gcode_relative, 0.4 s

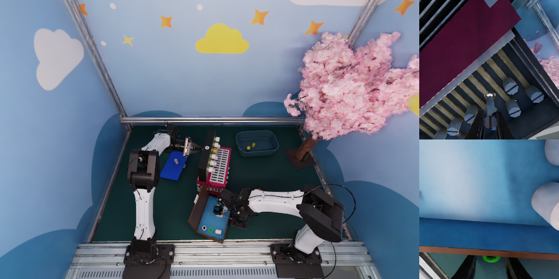R 128 -76 14, 0 -1 -100, 97 -25 0, 34. L 429 91 168, -8 -99 -14, 76 -15 63, 15. Camera -131 65 903, 65 -1 -76, -1 -100 1

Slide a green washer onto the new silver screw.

T1 G91 G1 X0.0 Y0.0 Z0.0 A0.0 B0.0 C0.0 S34.4
T2 G91 G1 X0.0 Y-7.4 Z-0.3 A0.0 B0.1 C-0.5 S12.5
